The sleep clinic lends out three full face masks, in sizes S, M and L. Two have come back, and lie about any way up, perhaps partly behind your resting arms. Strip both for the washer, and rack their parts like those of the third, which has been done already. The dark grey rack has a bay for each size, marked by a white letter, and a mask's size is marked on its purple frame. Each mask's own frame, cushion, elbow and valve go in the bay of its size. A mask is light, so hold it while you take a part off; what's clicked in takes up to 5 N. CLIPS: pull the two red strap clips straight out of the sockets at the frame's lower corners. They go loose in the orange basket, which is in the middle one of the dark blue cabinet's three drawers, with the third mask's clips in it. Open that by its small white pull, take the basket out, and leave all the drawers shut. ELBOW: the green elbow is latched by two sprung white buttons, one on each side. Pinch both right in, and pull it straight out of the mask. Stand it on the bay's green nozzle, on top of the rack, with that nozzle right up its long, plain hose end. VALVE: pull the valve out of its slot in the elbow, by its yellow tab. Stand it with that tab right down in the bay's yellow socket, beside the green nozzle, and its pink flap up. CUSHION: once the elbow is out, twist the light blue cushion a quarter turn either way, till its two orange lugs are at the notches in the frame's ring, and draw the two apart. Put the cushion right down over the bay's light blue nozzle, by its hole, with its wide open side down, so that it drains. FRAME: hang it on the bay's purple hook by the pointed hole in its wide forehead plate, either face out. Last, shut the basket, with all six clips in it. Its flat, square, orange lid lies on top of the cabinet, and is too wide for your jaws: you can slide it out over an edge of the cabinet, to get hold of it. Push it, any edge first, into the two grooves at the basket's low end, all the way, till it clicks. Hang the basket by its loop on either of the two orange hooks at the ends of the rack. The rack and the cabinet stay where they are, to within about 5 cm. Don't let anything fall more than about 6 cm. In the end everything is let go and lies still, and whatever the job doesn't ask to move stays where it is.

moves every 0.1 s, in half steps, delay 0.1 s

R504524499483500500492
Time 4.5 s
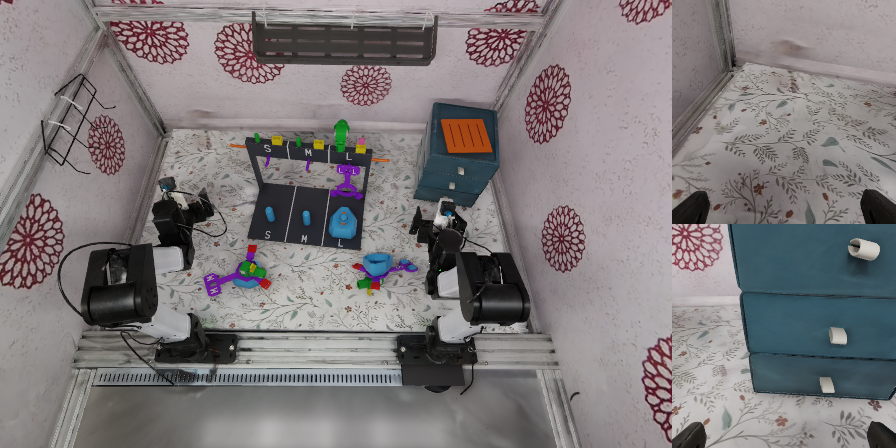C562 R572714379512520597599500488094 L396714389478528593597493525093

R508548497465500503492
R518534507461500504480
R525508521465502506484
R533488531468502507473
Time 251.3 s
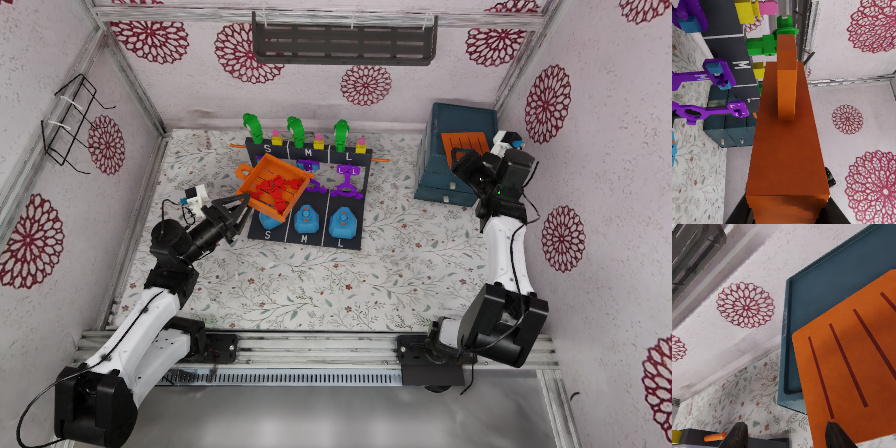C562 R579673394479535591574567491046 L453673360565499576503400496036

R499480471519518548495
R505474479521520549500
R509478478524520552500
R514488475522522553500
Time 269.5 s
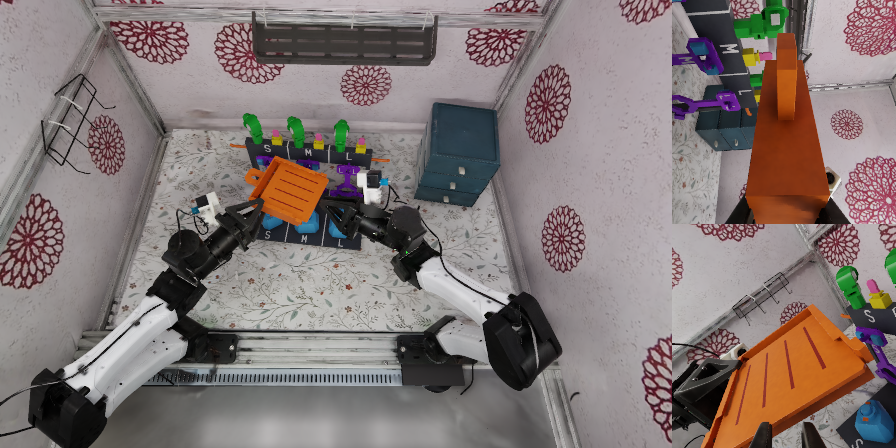C562 R495667355411494546536554576018 L461670355560500580503400497036

R502500499534504482500
R502500499520504490500
R496500495511500494500 L506502495498504501490
R493500490508498497500 L513502490498506501490
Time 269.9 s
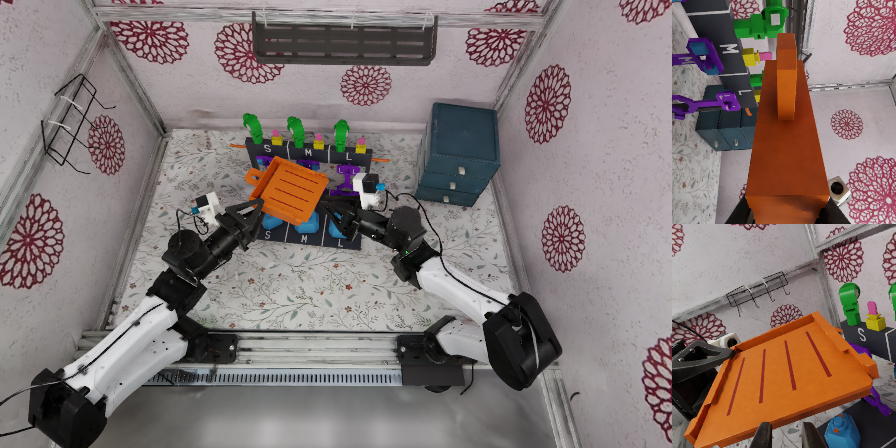C562 R495667355411494546541537583018 L461670355560500580503400497036

R490498487 L518502487498508501490
R490498487 L519504486498510501490
R489498486502496499500 L522504483498510501490
R490500487 L522504483500510500490
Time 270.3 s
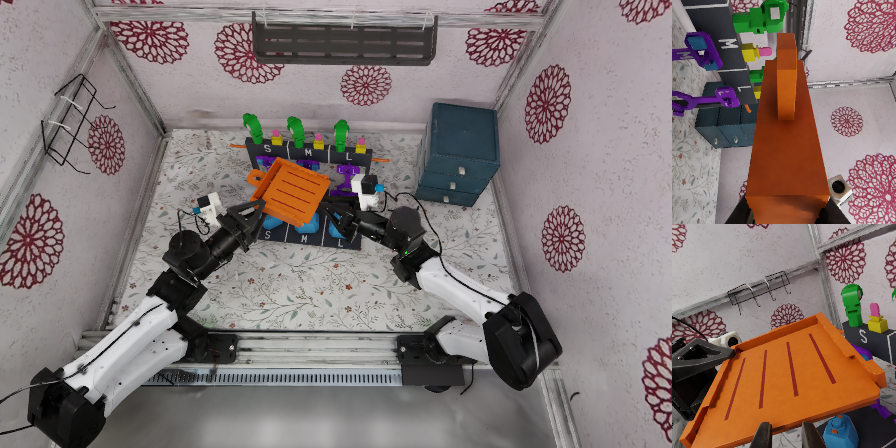C562 R494667354411494545541535585018 L463670354561500579503400497036

R490500487 L524504482498512501490
R489498486500496500500 L527506480498514501490
R492498489 L522506483498512501490
R495498494 L519506486498510501490
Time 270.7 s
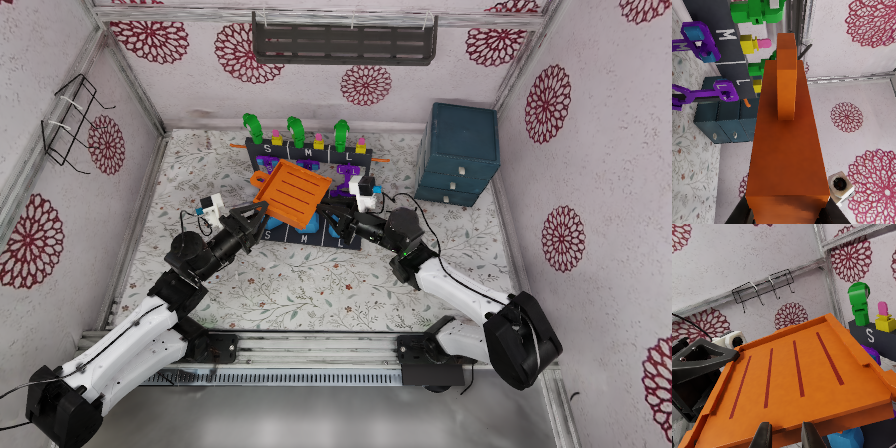C562 R493667353410494544539535585018 L464670353563500578503400497036

R497498492 L514506489498508501490
R497498492 L514506489498508501490
R498500494 L513506490500508503490
R499500496 L513506490500508503490
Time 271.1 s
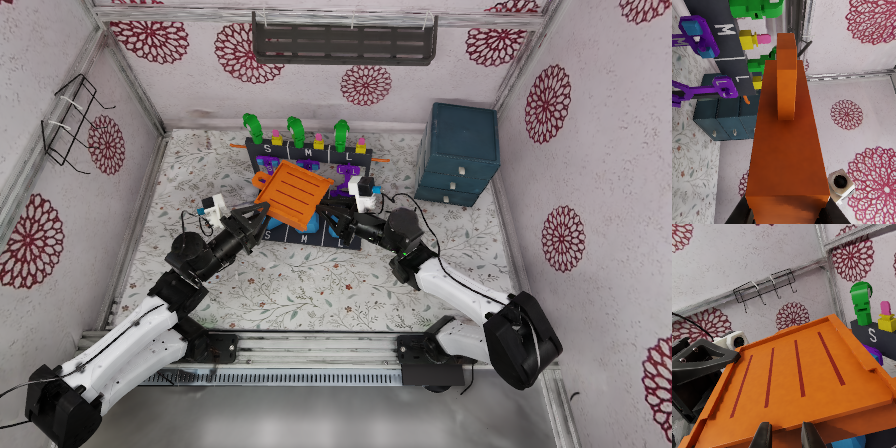C562 R493667353410494543539535585018 L465670353564500577503400497036

L511506492498506501490
L510506493498506501490
R505498504500504500500 L498504501498502501490
R510500510 L487504510498496501490
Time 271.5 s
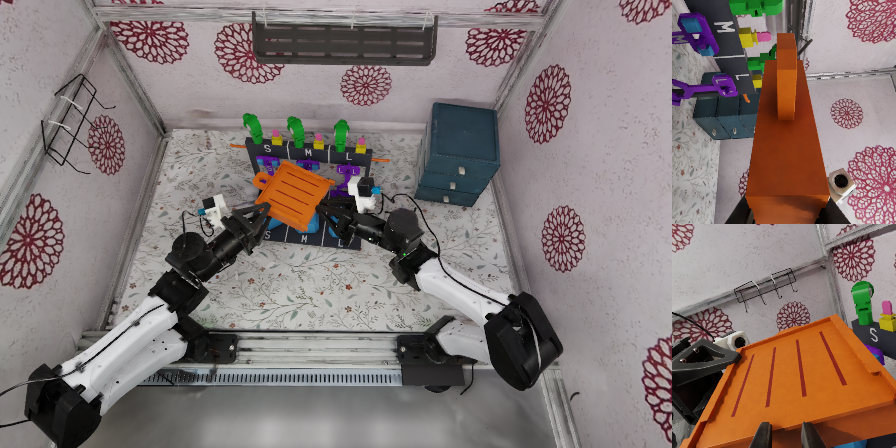C562 R493667352410494543539535585018 L466670352564500577503400497036

R514500515500506500500 L479502515501492502490
R516500518500508500500 L473500520500490500490
R514500515500506500500 L474500519500490500490
R511500514 L478500517500490500490
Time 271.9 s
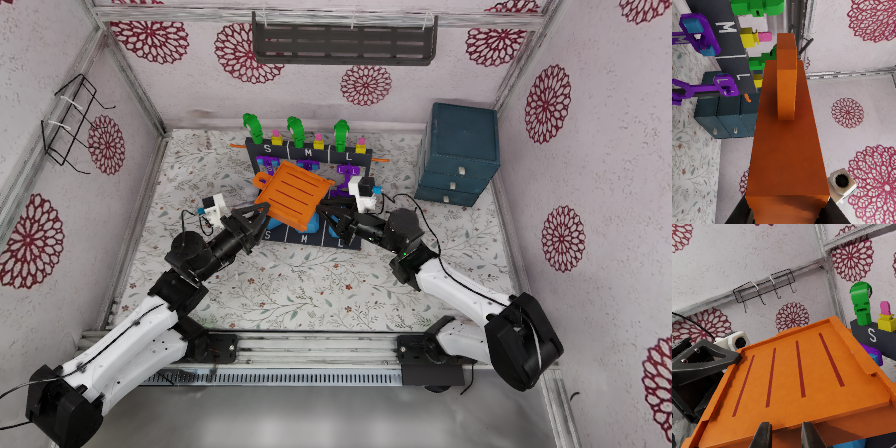C562 R493667353410494544539535585018 L465670353564500577503400498036

R508500511 L483498510500492500490
R507500510 L483498510500492500490
R507500510 L483498510500490500490
R507500510 L486498511500490500490
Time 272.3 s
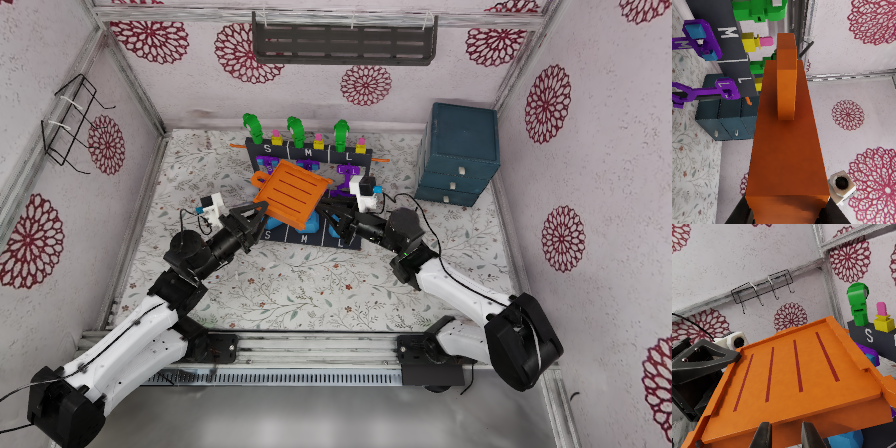C562 R494667353411494545540535585018 L464670354564500577503400498036

R506500508 L490498507500494500490
R504500505 L491498504
L492498503
L497498502
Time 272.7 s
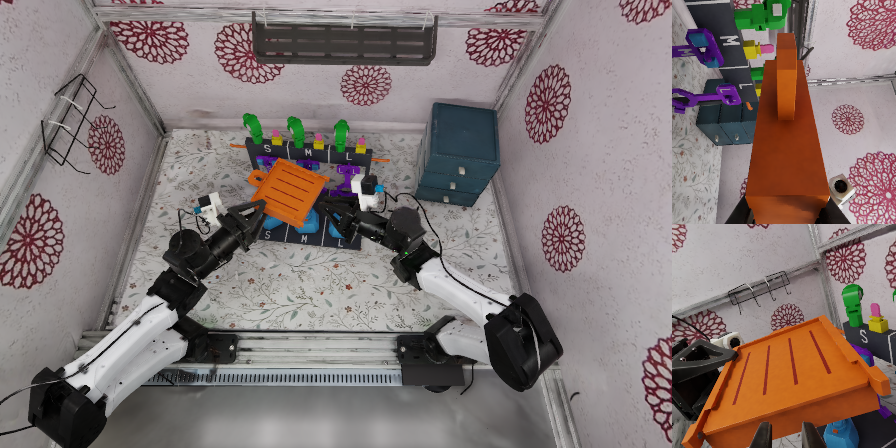C562 R494667354411494546541535584018 L463670354562500579503400498036

hold
hold
hold
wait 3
R516536511491512482513 L479536505500492527490
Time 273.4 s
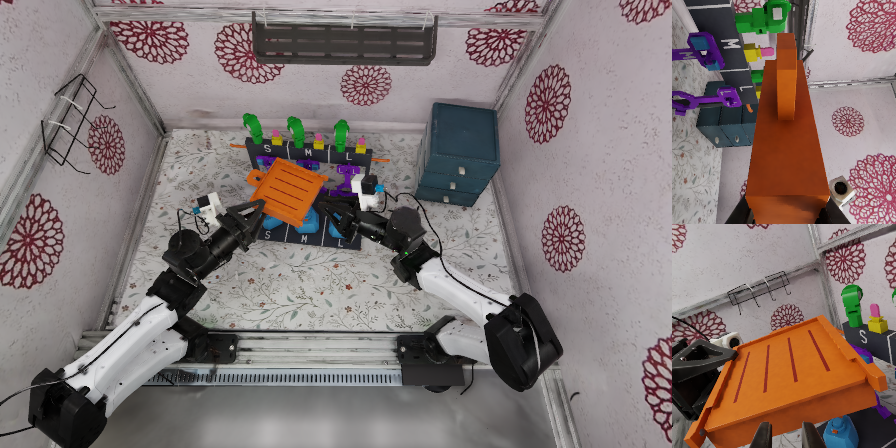C562 R494667354411494546541535584018 L462670355561500579503400498036

R531570522483526463513 L458572511501482554490
R547570520484532455508 L431596514504476576490
R558554514485534454500 L416606515506474588490
R555534507491528462500 L399594528509474596490
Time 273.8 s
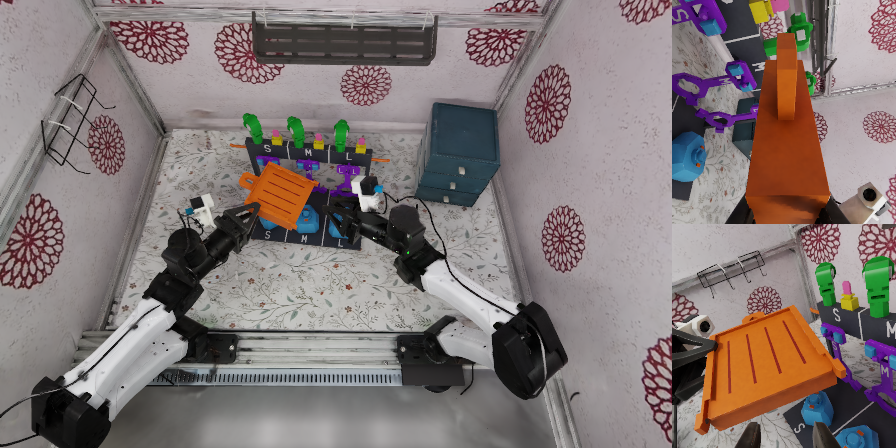C562 R498673357417508555554533578031 L455677357553511584525403497036

R548524501495522469500 L389586538511476599490
R540542497492518469515 L376562557512478600490
R536558498486516468515 L374536571516482598490
R547570493483516460508 L386514587516490592490
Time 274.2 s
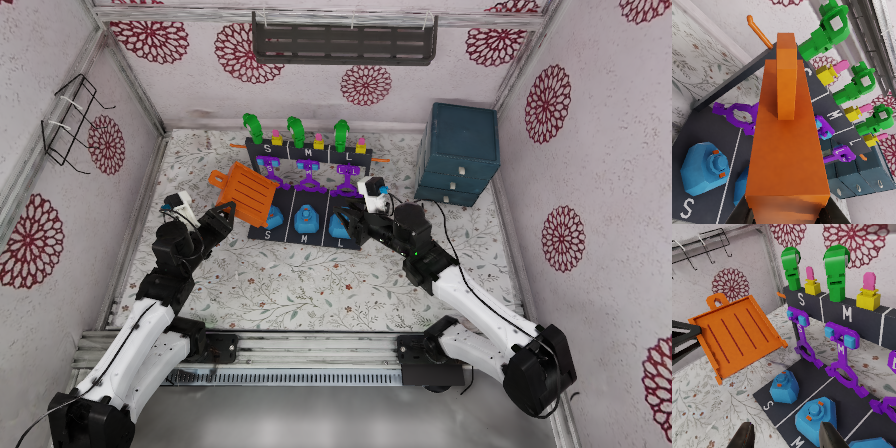C562 R505675357426521564567525570042 L434688365526526593565424503036

R559572486483518453500 L400492597520498587490
R577554476487520450507 L425480603527506580490
R587540470492522449507 L437468606532510576490
R576526471493518458511 L466482605532516571490
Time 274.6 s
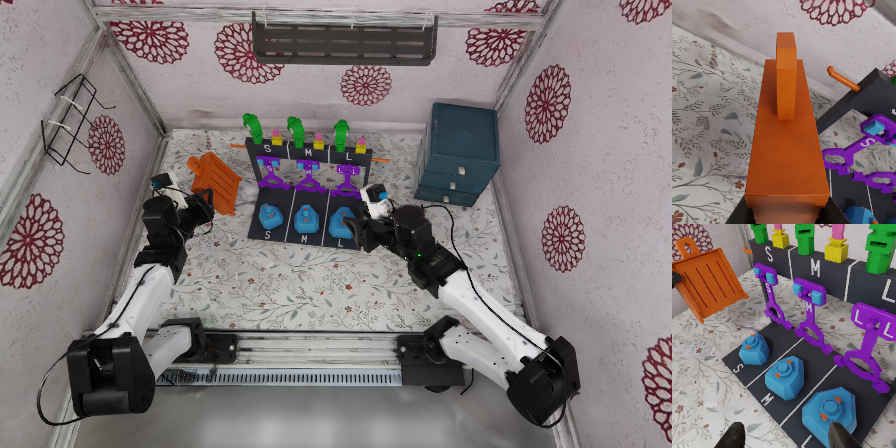C562 R513682355438539568577514562051 L416695380507534594589456509036

R563520474495514466508 L486498602530518567490
R540522483495508476500 L502518593523518558490
R522522489494504485500 L506530585518516551490
R511516494496502491500 L519518566516512538490
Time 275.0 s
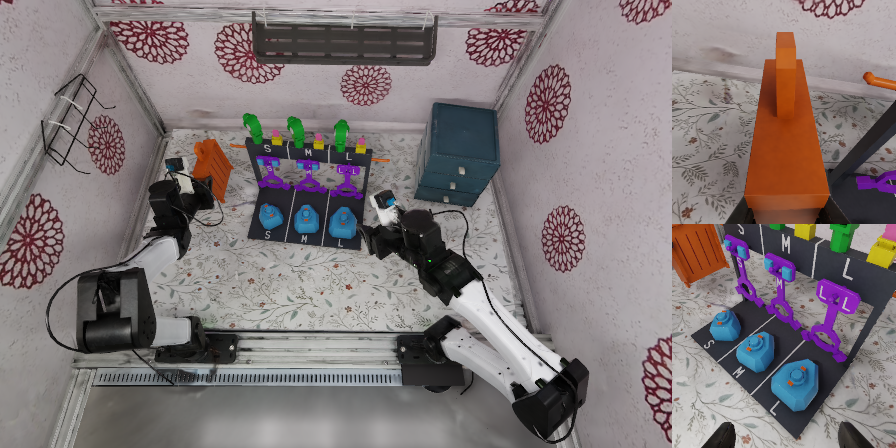C562 R521683352449547572582503557060 L411702395505532595599483501036

R505510496 L533508551514508529490
R503506498 L553488528516510518490
R500502497 L564480515514510512490
L546478505512508506490
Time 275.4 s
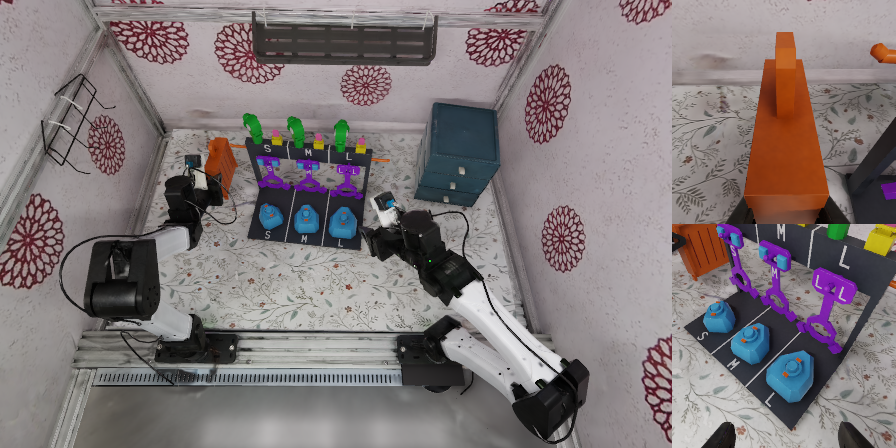C562 R522684352451549572583501556060 L416707401505531595600496496036

L525484504508504504490
L507486502507500502490
L502488503507500502490
L504488502507502502490
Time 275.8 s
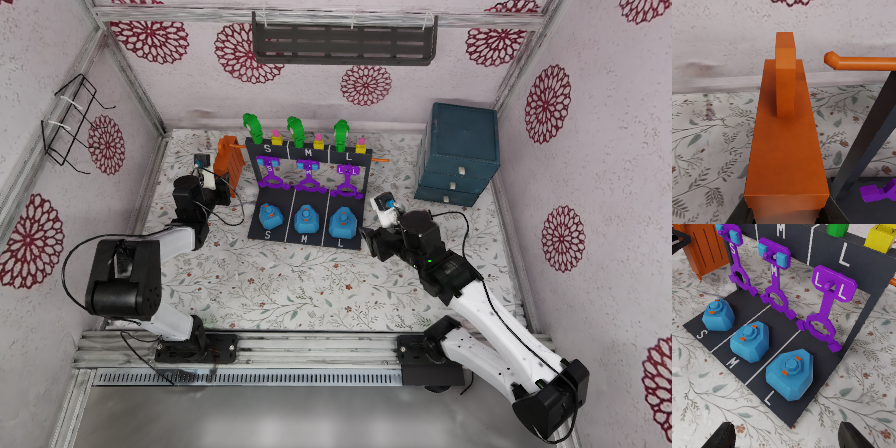C562 R522684352451550572583501556060 L421706402507530595600497493036

L507488502507502502490
L506490501506502501490
L506494501
hold
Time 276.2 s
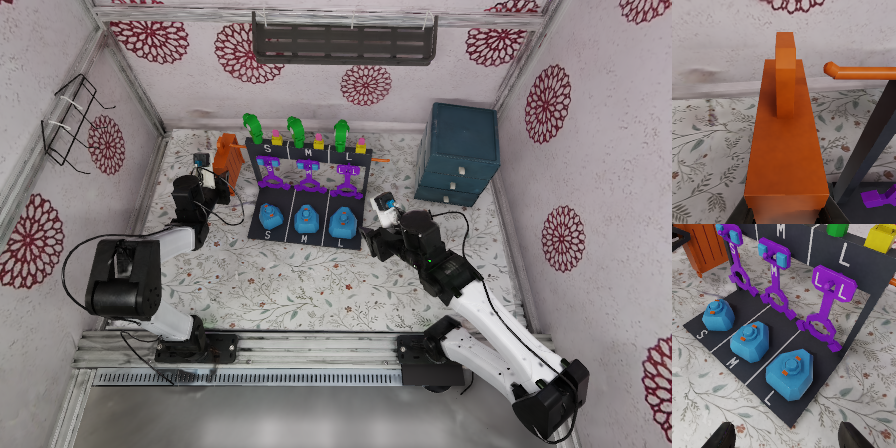C562 R522684352451550572583501556060 L421705402507527596600498493036

hold
L503504498
L503504498
L503504498
L500504497
L500504497
L500504497
L500504497
L506504498500498500490
L514502499503496500490
L520502497
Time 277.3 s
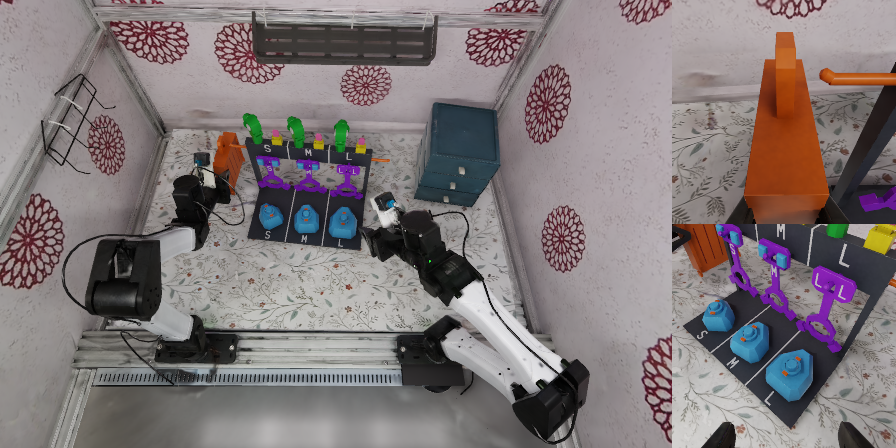C562 R522684352451550572583501556060 L422704402507526596600499493036

L520504497
L515506496
L513508498
L515510496
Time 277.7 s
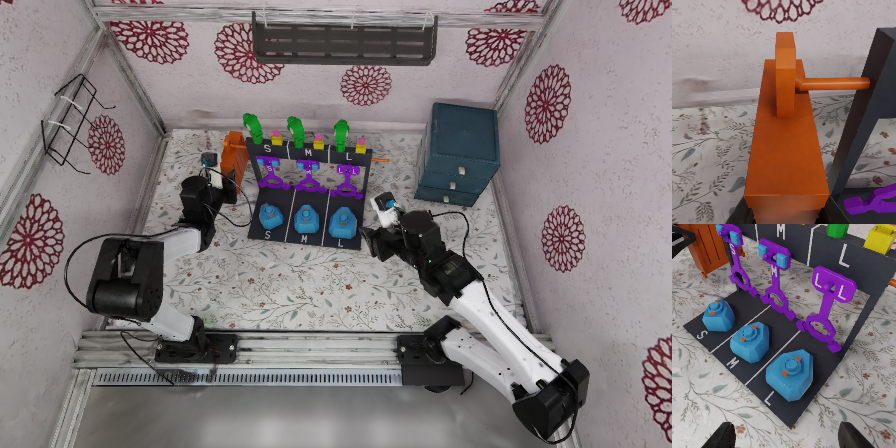C562 R522684352451550572583501556060 L426703402507525597600500492036

L515512496
L518514497
L522516496
L531518495498502497490
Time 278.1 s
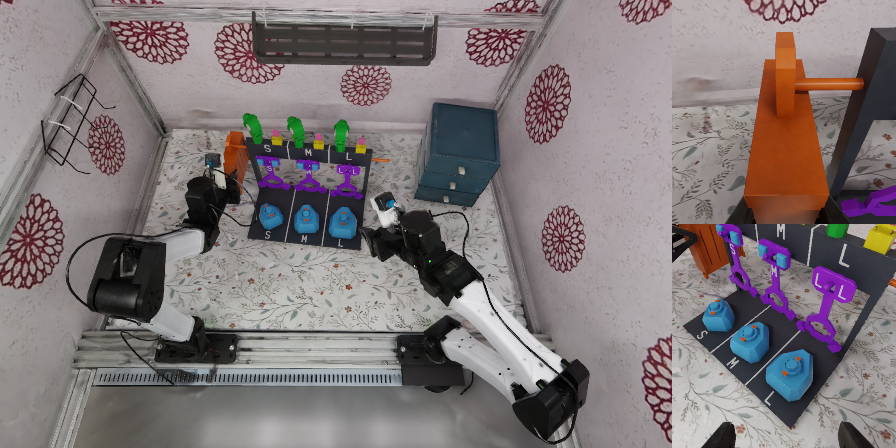C562 R522684352451550572583501556060 L427703402504524597600501496036

L538520494498506497490
L536520495496510495490
L535518494496512495490
L534518495495514496490
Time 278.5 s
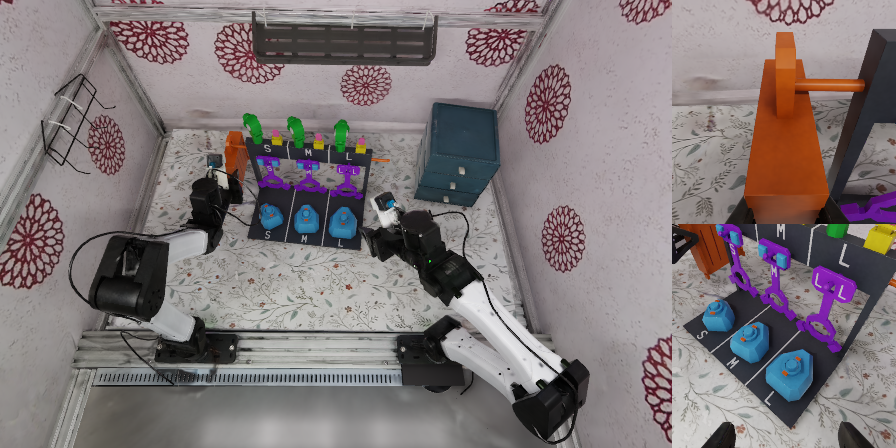C562 R522684352451550572583501556060 L427703402500523597600501500036

L534518495495514496490
L534518495495514496490
L534518495495514496490
L534518495496514498490
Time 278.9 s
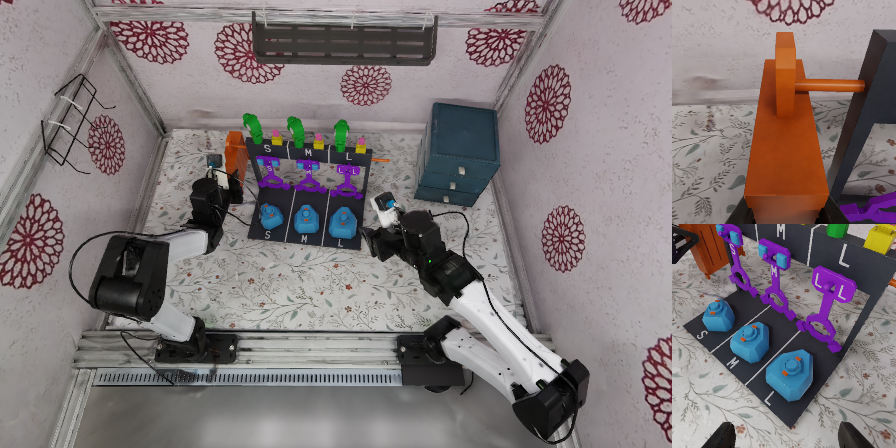C562 R522684352451550572583501556060 L428703402500523597600500500036

L532516493494514499490
L530516493496514501490
L530514493496514501490
L528514494496514501490
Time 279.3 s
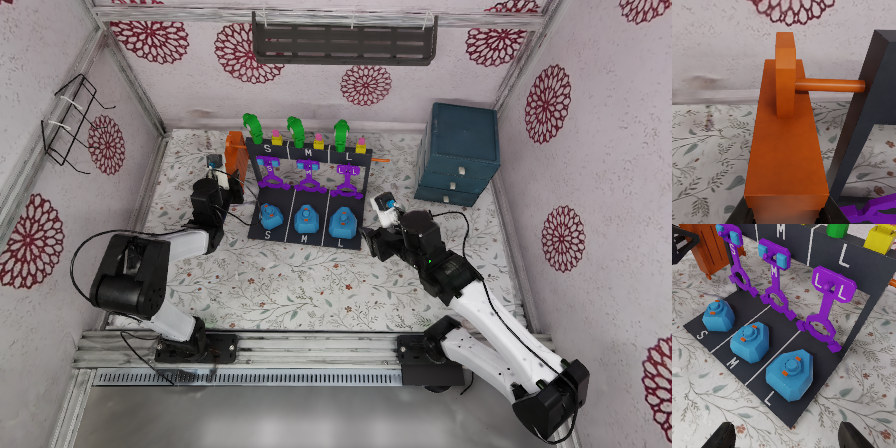C562 R522684352451550572583501556060 L428704402500523597600499500036

L528514494494514502490
L528514494494514502490
L528514494494514502490
L528514494494514502490
L528514494494514502490
L528514494494514502490
L528514494494514502490
L528514494494514502490
L522514493494514502490
L516514495494514502490
L512514493494514502490
L508514494494516502490
L504514495494516502490
L493508498496512501490
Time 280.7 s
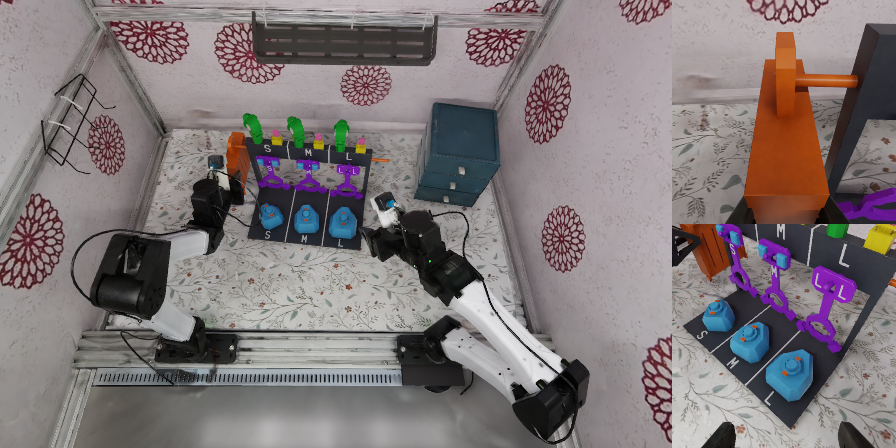C562 R522684352451550572583501556060 L431705402507524597600498493036

L449498505500490503490
L440496507500486503490
L442496506500484503490
L443496507500482503490
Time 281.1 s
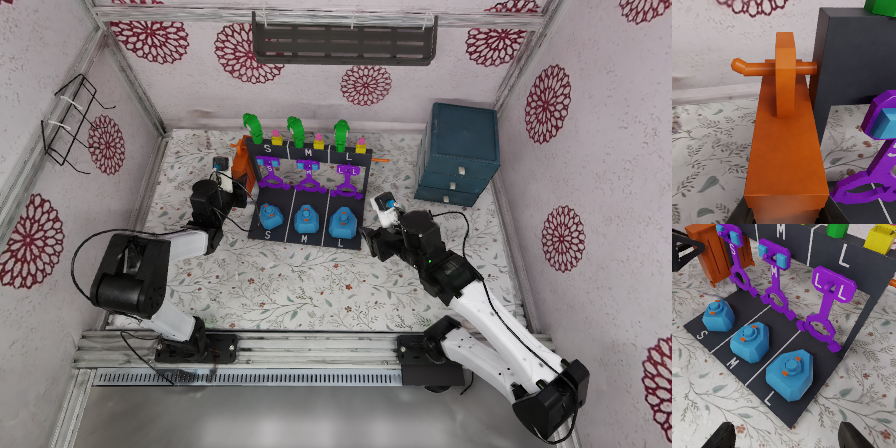C562 R522684352451550572583501556060 L434706401515525596599497486036

L443496507500480503490
L442496506500480503490
L449496505500480503490
L455496506500480503490
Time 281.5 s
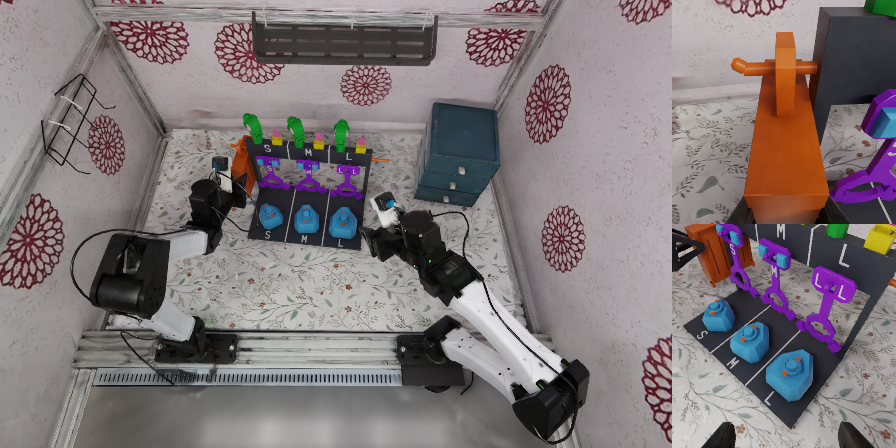C562 R522684352451550572583501556060 L433706401515525596599497485036

L464496505500482503490
L466496505501480504490
L468496504500480503490
L471496504500480503490
L475496503500480503490
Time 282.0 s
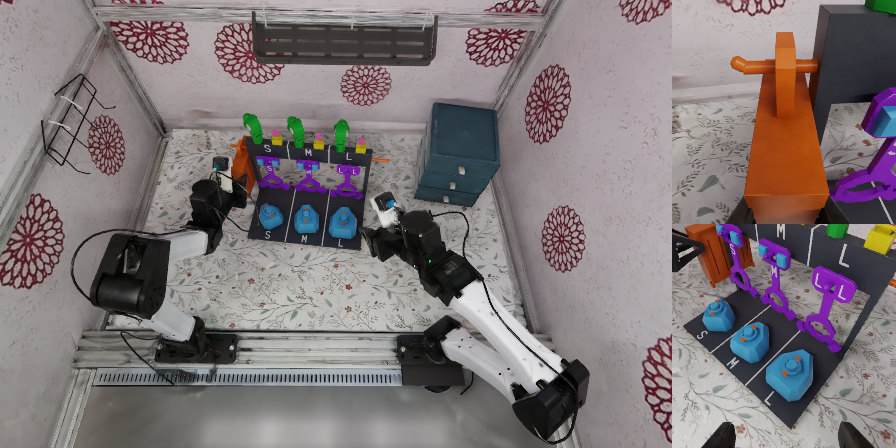C562 R522684352451550572583501556060 L434706401514525596599498486036

L482496503501482502490
L488498501501484502490
L494498502500486500490
L494498502500488500490
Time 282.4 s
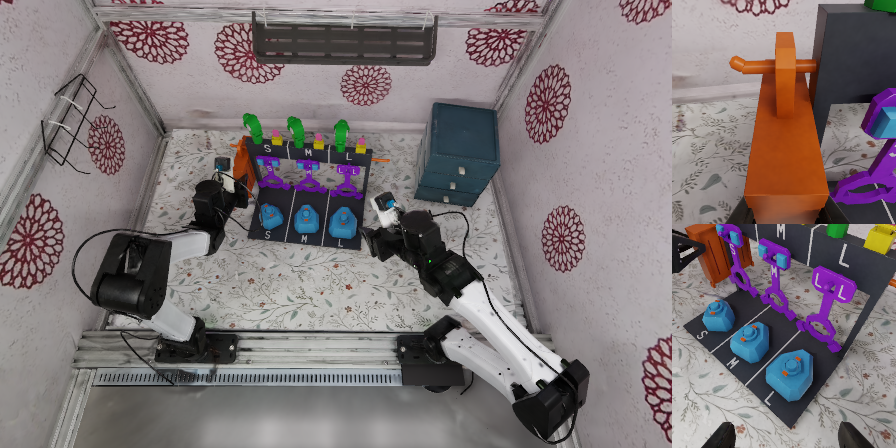C562 R522684352451550572583501556060 L434706401511525596599499489036

L491498502500490500490
L490498503500492500490
L490498503500494500490
L490498503500494500490
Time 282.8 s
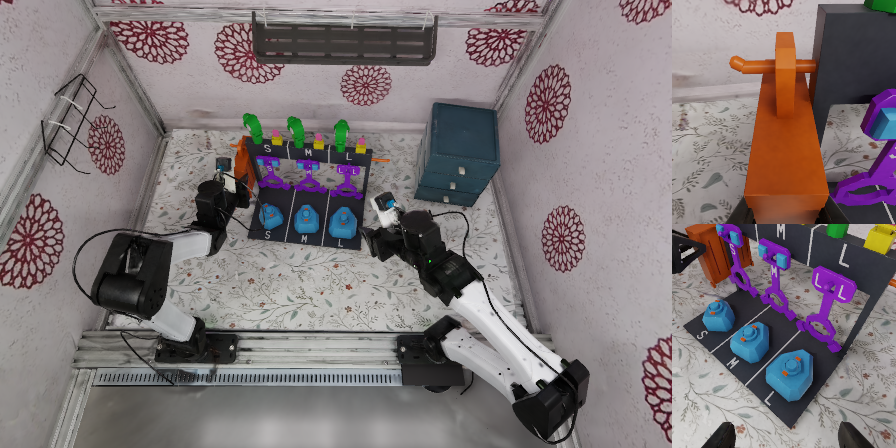C562 R522684352451550572583501556060 L434706401509525596600499491036

L490498503499494498490
L490498503500494500490
L491498502500494500490
L491498502500494500490
L491498502
L490498503
L490498503
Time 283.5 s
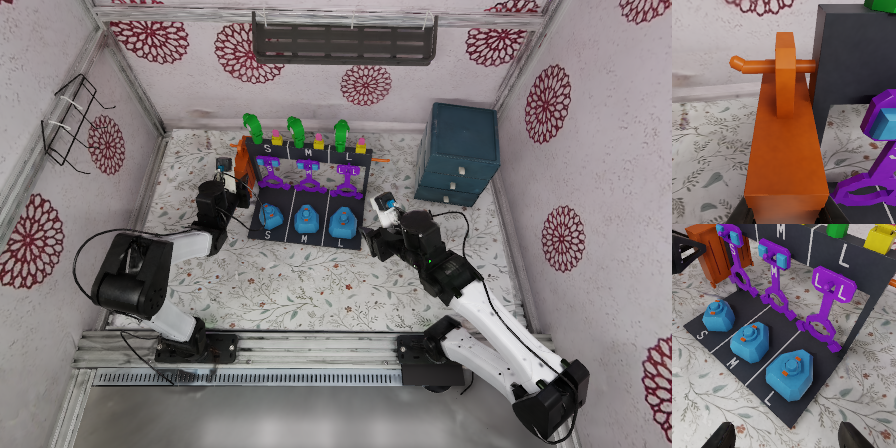C562 R522684352451550572583501556060 L434706401509525596600499491036

L491498502
L485496504
L478496507
L476496508
L474496509502496499490
L476502508
L476508508
L476508508500494500490
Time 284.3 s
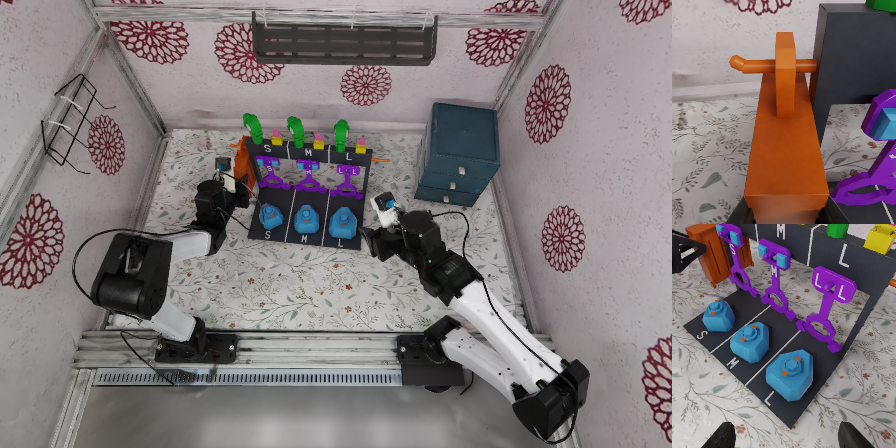C562 R522684352451550572583501556060 L434706401510526596599499490036

L476506505500494500490
L478504504500494500490
L478504504500492500490
L478504504501492502490
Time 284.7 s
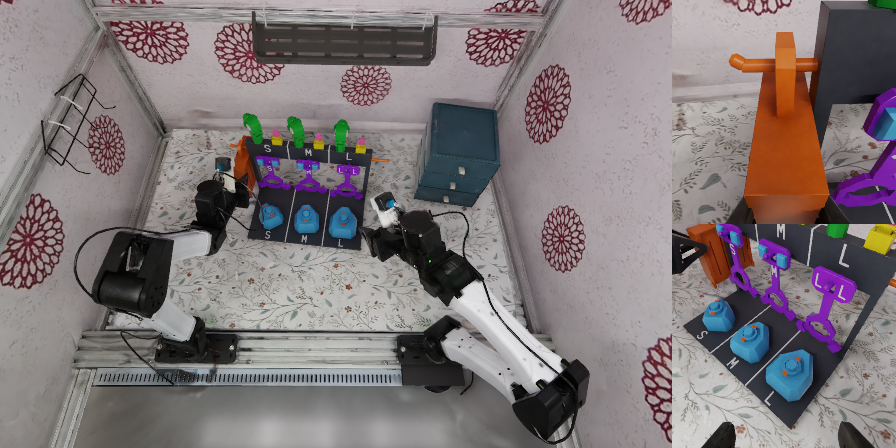C562 R522684352451550572583501556060 L434706401510525596599499490036

L478504504501492502490
L478504504500494500523
L481504502500494500523
L486504501498496501521
L498510497
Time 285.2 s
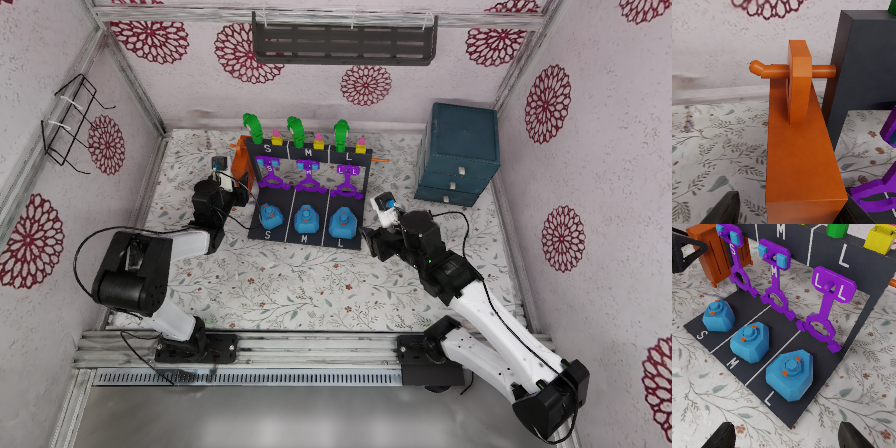C562 R522684352451550572583501556060 L431705402508523597600498492057

L502512496
L502512496
L502514476
L501514454494500502500
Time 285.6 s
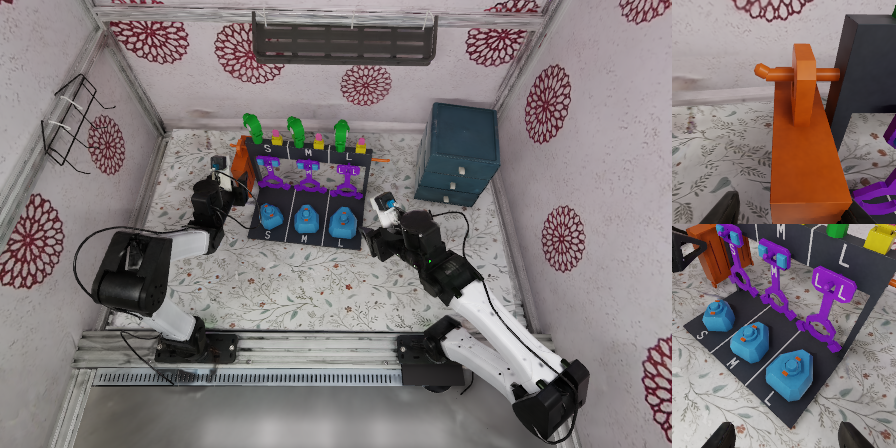C562 R522684352451550572583501556060 L431705402508523597600498492057

L499510431494500502500
L498498420
L500488430
L502490439500504500500
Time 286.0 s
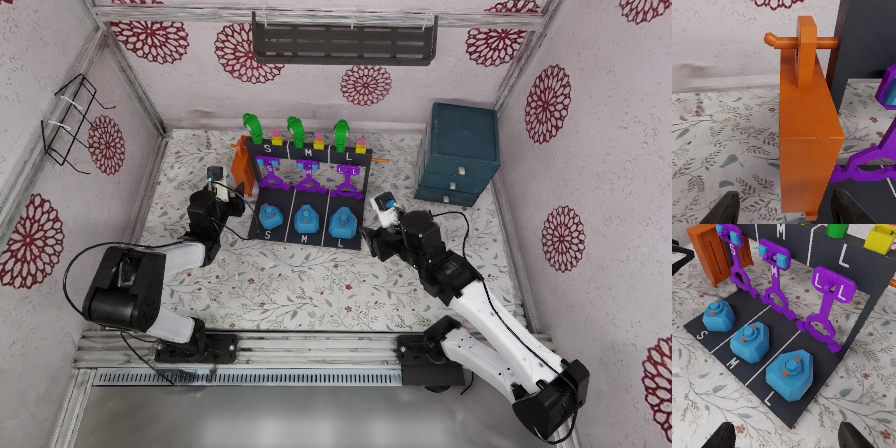C562 R522684352451550572583501556060 L429706393506525597600499494057

L503500460
L505510474
L508512487
L508512487
